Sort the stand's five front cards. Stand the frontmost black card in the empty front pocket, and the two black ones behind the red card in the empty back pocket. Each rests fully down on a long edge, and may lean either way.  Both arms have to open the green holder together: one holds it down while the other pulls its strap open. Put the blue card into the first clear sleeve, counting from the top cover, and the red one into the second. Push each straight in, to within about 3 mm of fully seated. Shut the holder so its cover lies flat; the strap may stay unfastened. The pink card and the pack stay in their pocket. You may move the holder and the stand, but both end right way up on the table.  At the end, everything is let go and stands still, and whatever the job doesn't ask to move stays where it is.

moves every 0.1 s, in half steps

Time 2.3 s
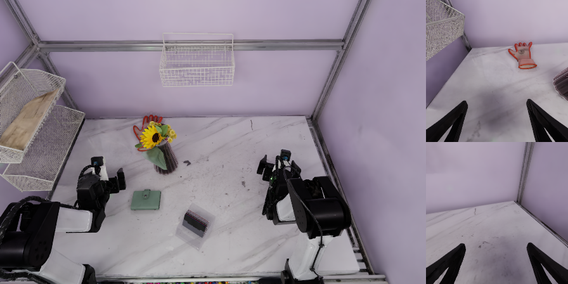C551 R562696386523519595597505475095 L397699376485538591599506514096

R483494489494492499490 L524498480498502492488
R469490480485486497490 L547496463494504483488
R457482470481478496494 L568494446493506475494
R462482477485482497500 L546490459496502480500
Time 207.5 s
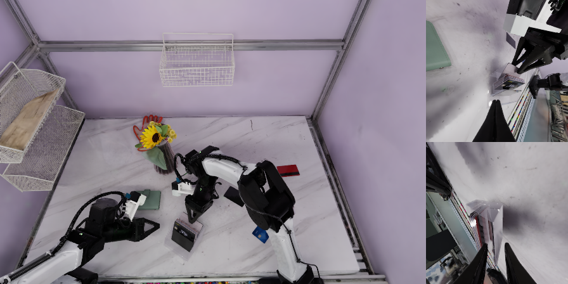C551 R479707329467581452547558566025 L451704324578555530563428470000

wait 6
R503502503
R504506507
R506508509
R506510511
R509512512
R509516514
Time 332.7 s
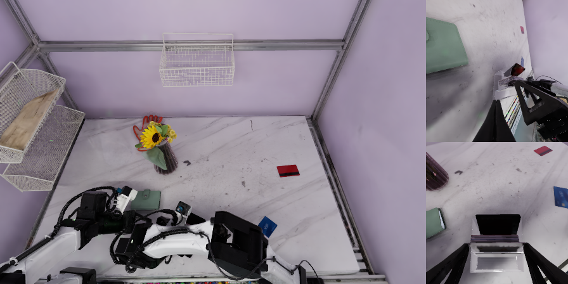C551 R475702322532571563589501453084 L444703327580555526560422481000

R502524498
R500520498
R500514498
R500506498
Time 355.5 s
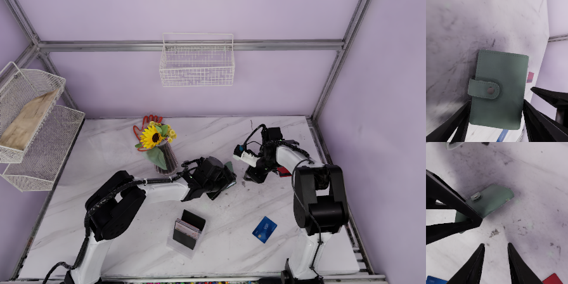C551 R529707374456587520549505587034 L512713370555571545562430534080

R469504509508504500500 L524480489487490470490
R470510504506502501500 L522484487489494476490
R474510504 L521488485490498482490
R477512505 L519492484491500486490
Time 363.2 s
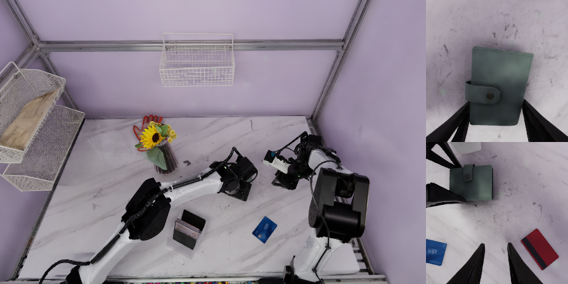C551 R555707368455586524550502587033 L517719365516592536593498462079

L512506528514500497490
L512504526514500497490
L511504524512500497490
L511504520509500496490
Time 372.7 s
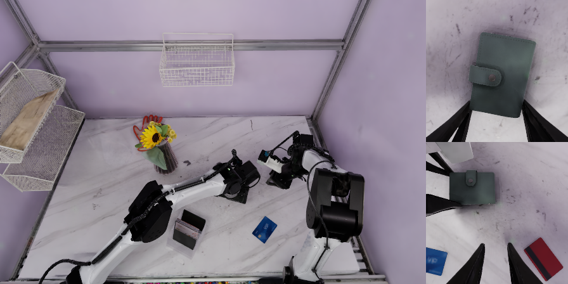C551 R550708369455586524549502587033 L513719362505594535597505474078

R500506498 L517494521514504499490
R500504500 L518502519514502497490
R500504500 L520502518513500495490
L520506518513500495490
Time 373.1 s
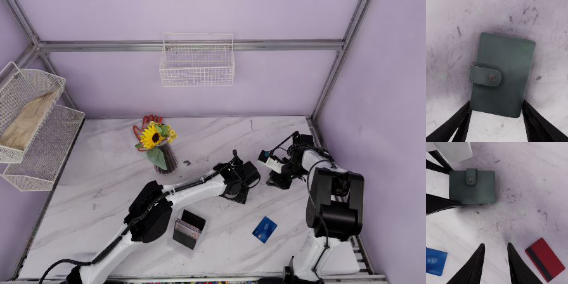C551 R550708369455586523549502587033 L513719362504593536596506473078

L520508518511500496490
L520508518511500494490
L520508516511500494490
L520508516511500494490
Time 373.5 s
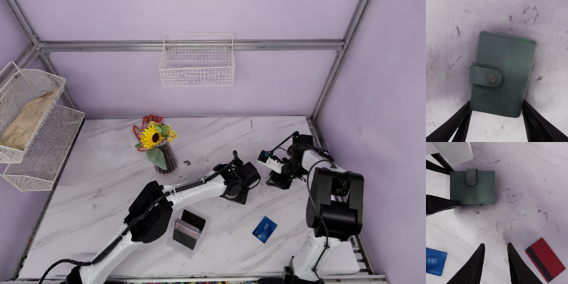C551 R550708369455586523549502587033 L513720362504593537596507473078

L520504516509500494490
L520504516509500494490
L518502517509500494490
L518502517509500494490
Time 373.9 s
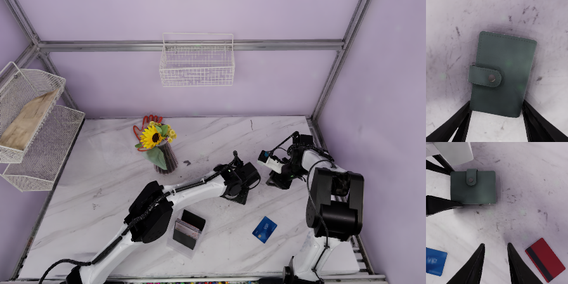C551 R550708369455586523549502587033 L513720362504593537596507472078

L518502517509498494490
L515502513507498494490
L510502508
L507502503
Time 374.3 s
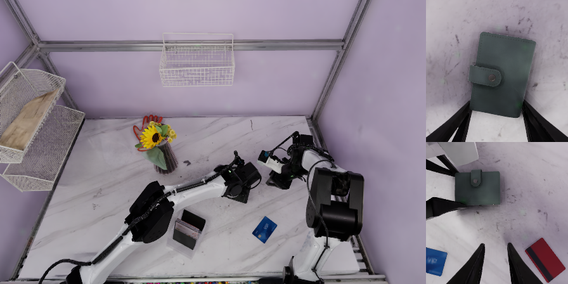C551 R550708369455586523549502587033 L515720364506591541596505473078

hold
hold
L500502498498500500518
L500502498498500500518
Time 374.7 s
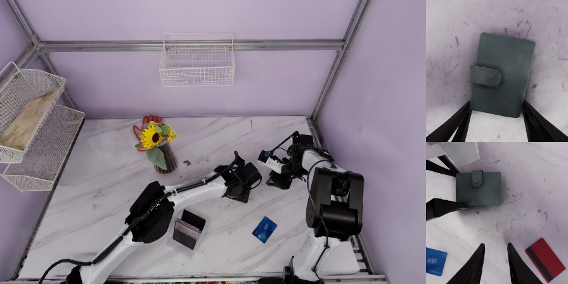C551 R550708369455586523549502587033 L516720365507591542596505473087

L499502496498500500517
L497504495
L494502493
L494502493
L494504493
L495502495
L497502495
L497502495
L497502495
L497502495
L497502495
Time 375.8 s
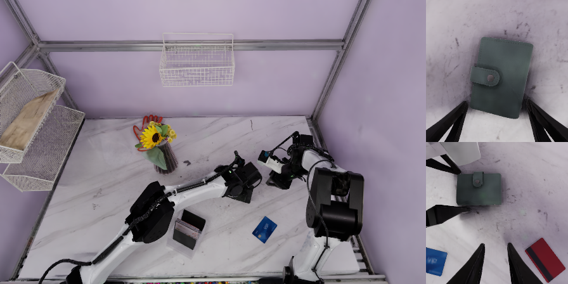C551 R550708369455586523549502587033 L516720365507590542596505473095

L497502495
L497502497
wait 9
L497482497
L497466495
L497448495
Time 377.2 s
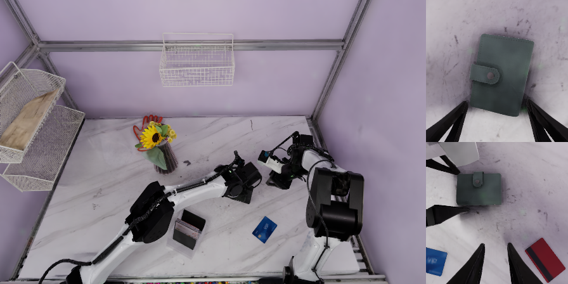C551 R550708369455586523549502587033 L515720364506592540596505473095

L497430497
L505432503
L517436513510500492500
L525440519514500487500
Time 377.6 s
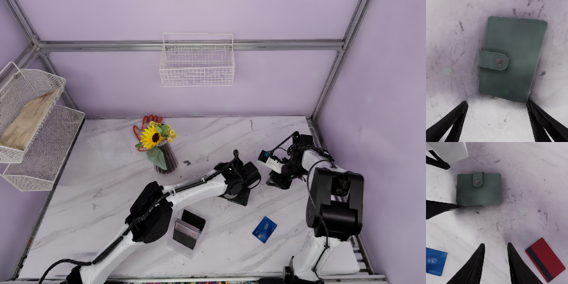C551 R550708369455586523549502587033 L511718360500594534596510472095

L529442522515500484500
L532444524517500484500
L532442526517500484500
L532446524517498484500
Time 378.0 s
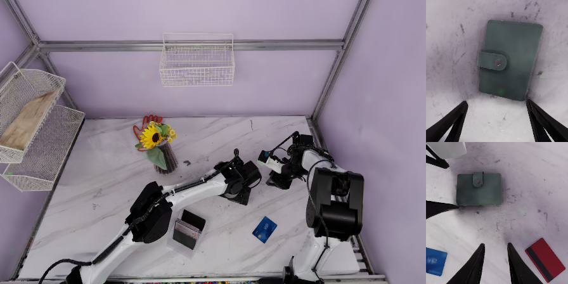C551 R550708369455586523549502587033 L513716361502594535596509472095

L525452521514498487500
L514466515510498492500
L504474511507498494500
L502482508505498497500
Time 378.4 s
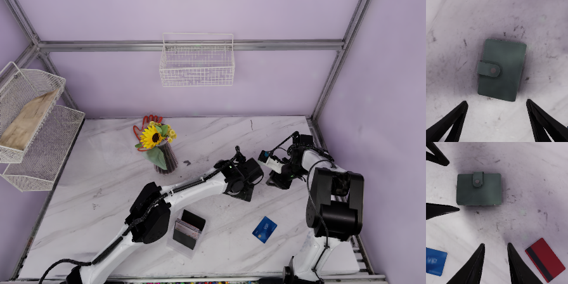C551 R550708369455586523549502587033 L515712363506592540596506473095

L499488504
hold
L498504498
L497508497
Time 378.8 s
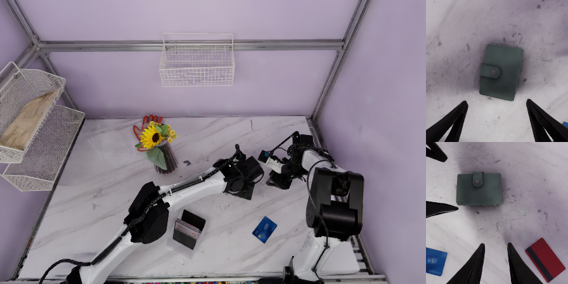C551 R550708369455586523549502587033 L516711364507591541596505473095

L495508497
L497506497
L497508497
L497506497
L497506497
L497506497
L497506497
L494506501496492489483
L491504504491482477483
L494498510490474463474
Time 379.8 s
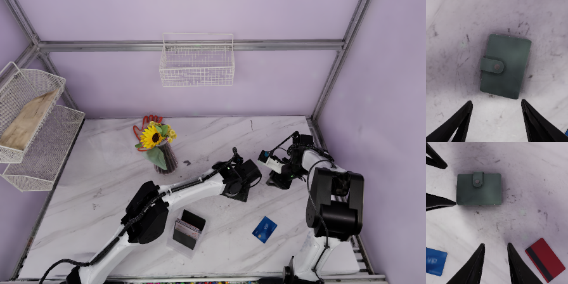C551 R550708369455586523549502587033 L513714361506592538597504476075

L506482519492470453483
L510474528492468446474
L515474530492468444482
L516478525492468444474
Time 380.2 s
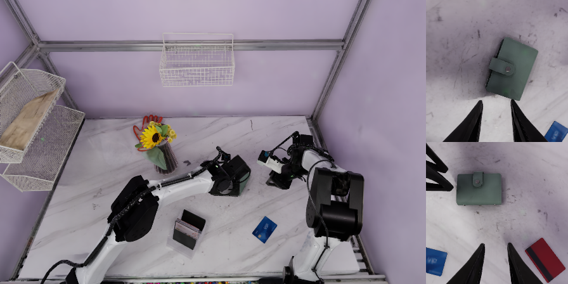C551 R550708369455586523549502587033 L510713363518591536598484492040

L517482523490468445483
R470502504 L517482521490470445474
R442504508 L518478525492470444482
R416506510500498498500 L518478525492468444486
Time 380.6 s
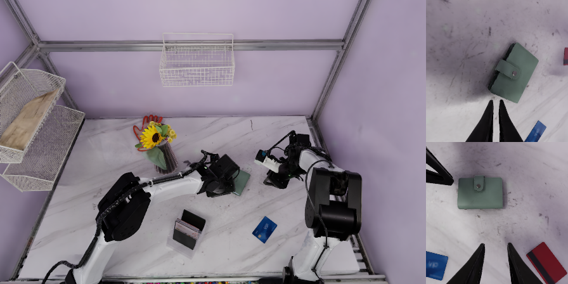C551 R546708370454586523548502588033 L509714364530589535593465510008

R406510510 L522478526492468444495
R412512511 L525482523492468444494
R422514511498504498500 L527484521492470446500
R448516507498506498500 L525482521497478456500
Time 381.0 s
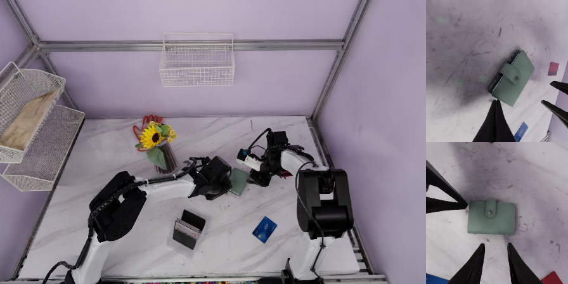C551 R531708372453586521545502589033 L509715365541583537582448526000

R455518510497506497500 L525480521497480460500
R459518511497506497500 L525476521500482461500
R457516511 L521478520498484462500
R464510514 L518478519499486467500
